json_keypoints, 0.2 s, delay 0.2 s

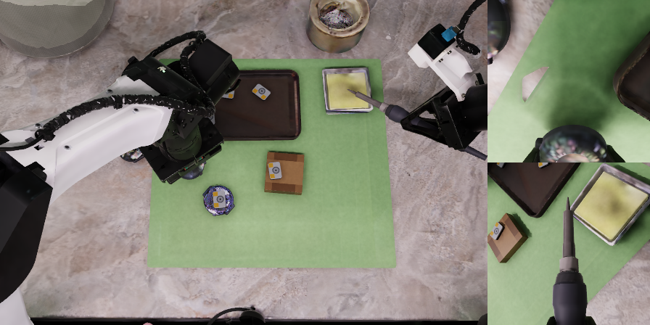R 316 -222 103, 15 64 -75, 64 -64 -42, 18. L 279 95 34, 2 -1 -100, 58 -82 2, 43. Camera 0 5 859, 32 1 -95, 0 -100 -1
{"right": {"points": [298.2, -298.9, 193.8, 303.8, -209.8, 111.4, 328.0, -234.3, 95.4]}, "left": {"points": [275.9, 96.4, 154.3, 297.3, 69.1, 35.1, 260.6, 120.8, 33.6]}}

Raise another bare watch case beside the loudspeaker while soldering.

{"right": {"points": [318.4, -317.3, 201.6, 332.8, -222.9, 128.2, 345.5, -234.7, 118.3]}, "left": {"points": [275.9, 99.2, 140.7, 289.9, 78.7, 20.3, 260.2, 122.1, 21.0]}}
